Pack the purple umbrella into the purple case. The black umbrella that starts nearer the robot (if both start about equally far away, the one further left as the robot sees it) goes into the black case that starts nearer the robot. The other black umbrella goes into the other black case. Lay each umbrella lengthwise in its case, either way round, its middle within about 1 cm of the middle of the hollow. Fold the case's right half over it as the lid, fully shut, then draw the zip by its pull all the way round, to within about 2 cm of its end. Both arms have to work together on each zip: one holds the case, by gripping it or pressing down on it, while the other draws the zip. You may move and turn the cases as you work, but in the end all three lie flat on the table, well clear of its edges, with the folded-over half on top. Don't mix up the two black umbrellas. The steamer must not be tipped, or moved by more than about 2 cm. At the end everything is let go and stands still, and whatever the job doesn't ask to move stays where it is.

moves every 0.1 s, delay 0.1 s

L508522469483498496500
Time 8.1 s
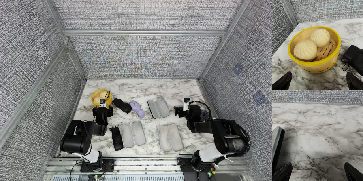C550 R589705381491548587599500510093 L438701380478538590597516517093

L516544438467497492500
L525537416457497484500
L527529405451496480500
L525517400445492477500
L529506395440489475500
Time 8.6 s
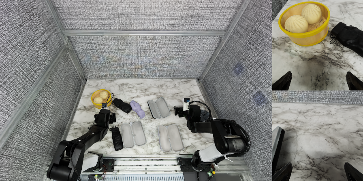C550 R589705381491548587599500510093 L447704361488566574599504512093

L534499397438486477500
L536494398436483480500
L534495410441484487500
L529499424448485494500
L515505441461489500500
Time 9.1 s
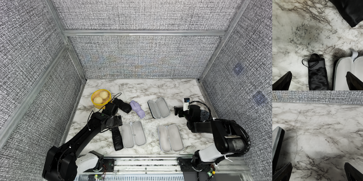C550 R589705381491548587599500510093 L466699337504598521597491525093

L507503456472491502500
L500499471483494503500
L497498480489496503500
L496498485492497503500
L495499488494498502500
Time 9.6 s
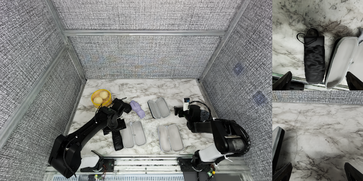C550 R589705381491548587599500510093 L468699331503600506595495531093

L495498489494499502500
L495498490495499502500
L496498492496499502500
L497499494497499502500
L498500496
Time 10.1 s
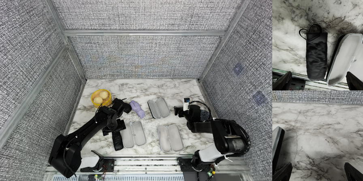C550 R589705381491548587599500510093 L467699329502600502595498532093

L499500498
hold
hold
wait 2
L500511512504502499495
L501521522507504497495
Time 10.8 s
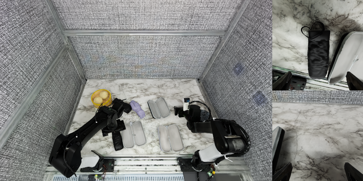C550 R589705381491548587599500510093 L467700329501600502595498532090

L498531522506503498490
L495537518504502499490
L495537510502502499490
L497536506502502500493
L496531500500502500500
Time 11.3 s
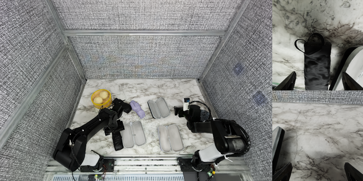C550 R589705381491548587599500510093 L465712332501600502595498531075

L495528496499502501500
L496518497
L497511499
L497507500501501500495
L497506499500501500495
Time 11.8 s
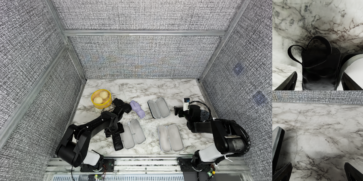C550 R589705381491548587599500510093 L465717332501600502595498531073

L496506498500501500490
L496506497499501501490
L496505497499501501490
L496504497499501501490
L497503497499500501490
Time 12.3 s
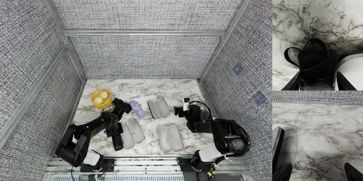C550 R589705381491548587599500510093 L465717332502600502595497530058

L496503497499500501490
L496503497499500502490
L496503497499499502495
L496502497499499502495
L496502497499499502495
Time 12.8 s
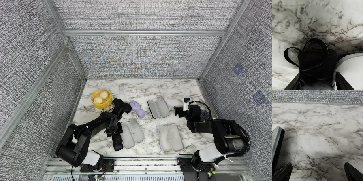C550 R589705381491548587599500510093 L466717332503600502596497529056

L496503497499499502505
L496503497
L496502497
L496502497
L496502497
L496502497
L496502497
L496502497
L496502497
L496502497
L496502497
L496502497
L487495487495499504500
L478488477492500505500
L477476474491499506500
L480465472490499506500
L497451492497498502500
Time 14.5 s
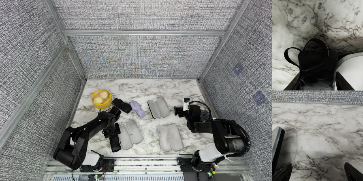C550 R589705381491548587599500510092 L459713326497600495595504531055

L511439513506496498500
L537447525509501495500
L556460524507507495500
L562477515502510496500
L558486511499508497500
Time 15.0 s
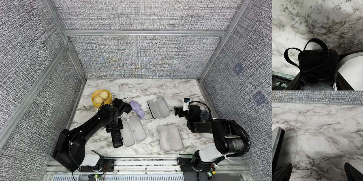C550 R589705381491548587599500510092 L474701334497600501598503521055

L543486509500504496500
L534484509501502495500
L522484506502500495500
L515486503501499495500
L512487500501498495500
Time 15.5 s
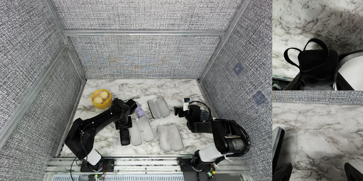C550 R589705381491548587599500510092 L481701336497600500598503517055

L512487501501499495500
L512487501501499495500
L512487501501499495500
L510488501501499495500
L507491501501499496500
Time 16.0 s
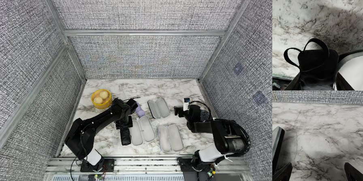C550 R589705381491548587599500510092 L483698336499600501598501518055

L504495500
L502496500
L501497500
L501497501
L500497501
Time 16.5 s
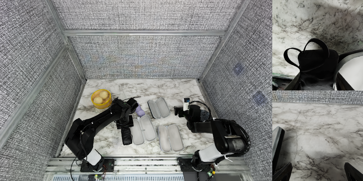C550 R589705381491548587599500510092 L484698336500600501598500519055

hold
hold
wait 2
L496500493500522500500
L492501486500543501500
L486502475499557501500
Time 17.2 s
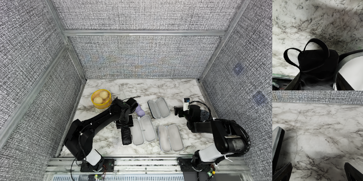C550 R589705381491548587599500510092 L483696335502600503600498499055

L480506465498562503500
L476508460497564504500
L476508460497564504500
L476507461497564504500
L476508461497564504500
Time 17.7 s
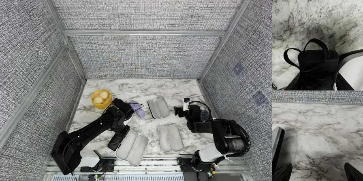C550 R589705381491548587599500510092 L476695322503600503573500432055

L476509461497562504500
L476509462497559505500
L479509467497550504500
L482509472498542504500
L480511476497531507500
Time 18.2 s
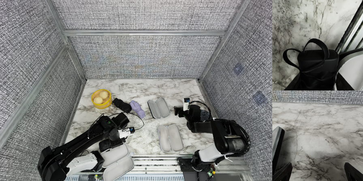C550 R589705381491548587599500510092 L475693312513599505523502403055

L475515478496524512500
L471517482495517516500
L469519484495513518500
L467518486495511518500
L466518486495510518500
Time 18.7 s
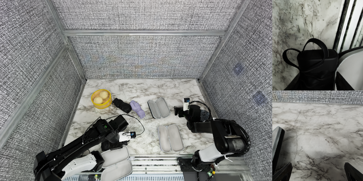C550 R589705381491548587599500510092 L477693310518598505514502401055

L466518487495510518500
L466518487495510519500
L466519487495509519500
L466519487495509519500
L466519487495509519500
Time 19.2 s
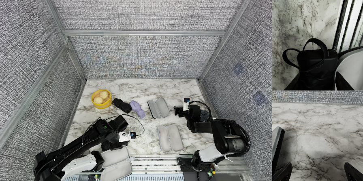C550 R589705381491548587599500510092 L477693310518598505513502401055

L466518487495509519500
L466518487495509519500
L466518487495509519500
L466518487495509519500
L500500500500500500500
L500500500
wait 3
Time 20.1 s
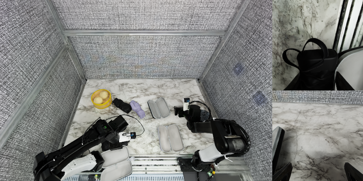C550 R589705381491548587599500510092 L478693310519598505512503401055

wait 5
L502500507498495507500
L505499514496490513500
L509496521496483513500
L514496525497479509500
L511494526501472502500
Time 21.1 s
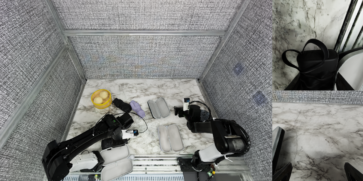C550 R589705381491548587599500510092 L478694315500600499525499403055

L507494526502467498500
L502497526502463497500
L501499527502462497500
L502500527502463497500
L502500527503463496500
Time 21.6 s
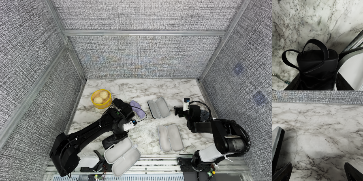C550 R589705381491548587599500510092 L476694322497600498558500419055

L501501527504464495500
L500502528505465495500
L497504527506465495500
L495506526506466495500
L492508524506466495500
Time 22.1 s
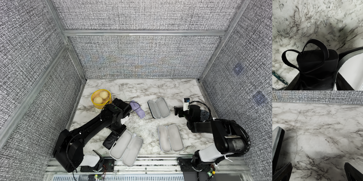C550 R589705381491548587599500510092 L471696329497600498586502449055

L489511521505466495500
L487514517504466496500
L487515517504466496500
L487514517504468497500
L486514517504470497500
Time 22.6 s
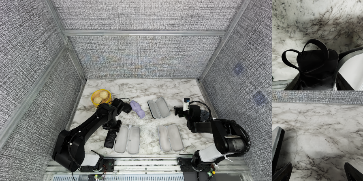C550 R589705381491548587599500510092 L462701333497600499599503490055

L490511514503477497500
L493509512503482497500
L500506510504489497500
L503505509504493497500
L505504508504495497500
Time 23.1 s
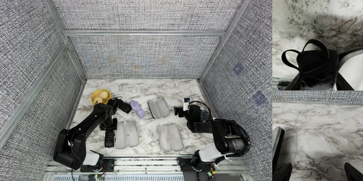C550 R589705381491548587599500510092 L458703334497600498600503506055

L505503508504496497500
L505503508503496497500
L505503508503497497500
L504502507503497497500
L503502505502498498500
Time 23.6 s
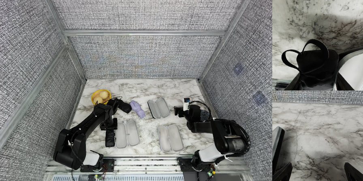C550 R589705381491548587599500510092 L458703335498600500600502508055

L502501503
L502500501
hold
hold
hold
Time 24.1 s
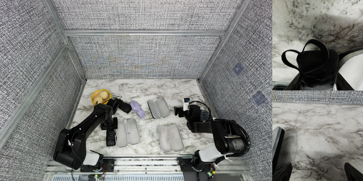C550 R589705381491548587599500510092 L459704336499600501600501509055

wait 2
L503508505502500498500
L505516510504500497500
L504523507503500497500
L502524503501500498500
L501519503
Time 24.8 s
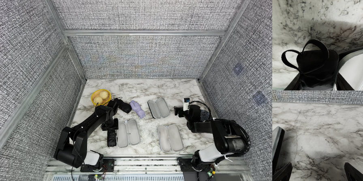C550 R589705381491548587599500510092 L459711336501600501600499510055

L502515504
L502512505503501499500
L501512505
L499513502501501501500
L498513499
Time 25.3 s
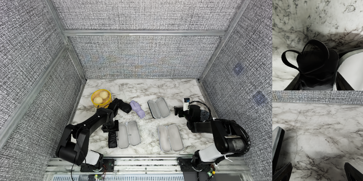C550 R589705381491548587599500510092 L460714336503600501599497510055

L497511499
L497509499
L497507499499501502538
L496507498499501502538
L496506498499501502522
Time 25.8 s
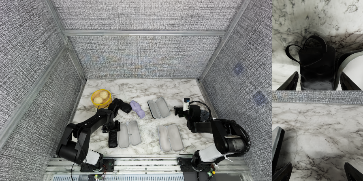C550 R589705381491548587599500510092 L460716336503600501599497510091

L497504499
L497503499
L497501500
L496495492499500503500
L495489485497500503500
